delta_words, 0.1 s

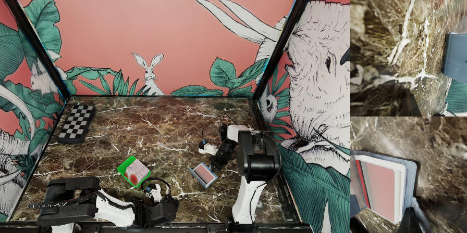R 186 865 389, -29 92 -27, 65 40 65, 0. L 13 870 244, 56 66 50, 55 -75 37, 0. Camera 881, 1 77 63, 100 -1 0

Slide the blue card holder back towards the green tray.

R left 11 up 6 away 1 tipaway 4 cw 3 L right 13 up 26 away 6 tipaway 1 tipright 5
